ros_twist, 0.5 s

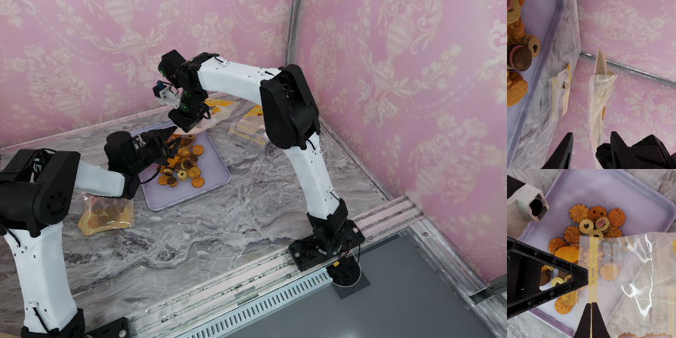R 437 -63 154, 33 23 -92, 58 -82 0, 3. L 449 -30 128, 55 -83 -11, 29 6 96, 36. Camera -200 -9 712, 58 -25 -78, -40 -92 -1

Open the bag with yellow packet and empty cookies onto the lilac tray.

right_twist: {linear: {x: 0.001, y: 0.000, z: 0.001}, angular: {x: -0.01, y: -0.01, z: 0.01}}
right_gripper: {position: 0.000}
left_twist: {linear: {x: 0.000, y: 0.000, z: 0.000}, angular: {x: -0.01, y: -0.01, z: 0.00}}
left_gripper: {position: 0.000}
